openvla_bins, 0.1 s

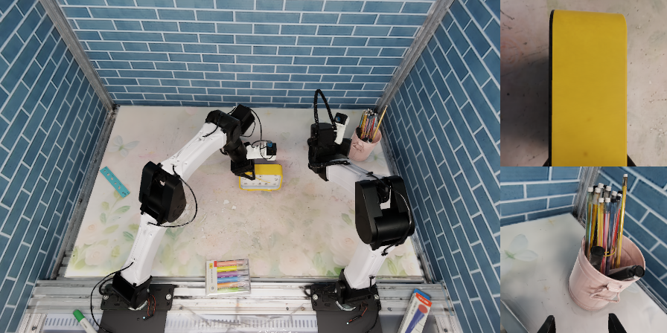R 326 -92 964, 64 -36 68, 76 36 -54, 37. L 5 19 925, 41 59 69, 2 76 -65, 41. Camera 909, 2 -52 -85

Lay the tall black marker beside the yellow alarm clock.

128 128 128 128 128 128 106 128 128 128 128 128 128 0
